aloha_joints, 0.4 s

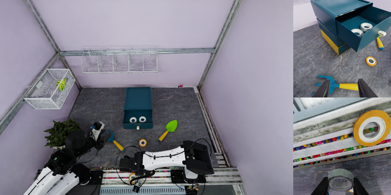R joints 87 94 59 -57 9 -77, 44 -39 57, 16 -3 -99, 30 95 1, 41. L joints -29 26 31 -34 7 3, 193 168 208, 69 -54 -48, -61 -79 1, 45. Camera -115 -65 899, 64 0 -77, -1 -100 -1
[-0.506, 0.455, 0.545, -0.591, 0.121, 0.055, 0.49, 1.511, 1.640, 1.031, -0.991, 0.163, -1.341, 0.45]

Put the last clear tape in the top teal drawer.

[-0.506, 0.455, 0.545, -0.591, 0.121, 0.055, 0.50, 1.288, 1.587, 1.363, -1.313, 0.188, -1.538, 0.00]
